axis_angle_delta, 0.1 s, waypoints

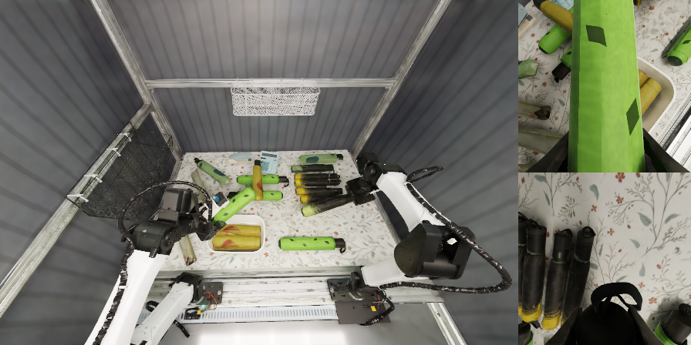R 321 -358 147, 19 -12 -97, -96 -25 -16, 40. L 201 205 230, 46 -45 -77, -77 -63 -9, 54. Camera -53 57 795, 63 -1 -77, -2 -100 -1

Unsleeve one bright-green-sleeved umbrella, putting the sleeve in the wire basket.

right position: 0.1 -0.4 -0.6; rotation: -0.15 0.43 -0.89 3.5; gripper: 0.0
left position: 1.6 1.9 1.3; rotation: 0.33 -0.09 0.94 5.2; gripper: 1.4
